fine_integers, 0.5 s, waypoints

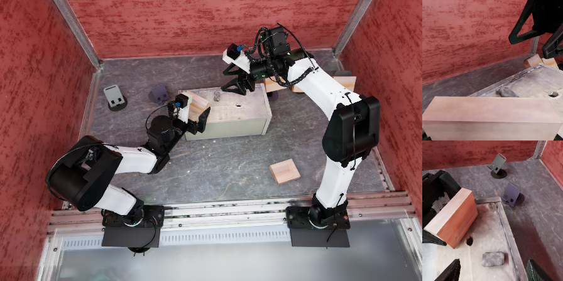R 396 -1 237, 9 86 -50, 99 -11 0, 61. L 339 98 181, 86 -51 -6, -51 -86 0, 86. Camera -138 35 845, 46 2 -89, 1 -100 -1
39635,-144,23699,-16776,-15104,-9750,6101,33880,9763,18056,19777,-5467,18711,8624

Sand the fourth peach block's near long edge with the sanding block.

38221,-1272,22980,-16905,-15145,-9644,9540,33756,9703,17963,19931,-5526,18533,5004
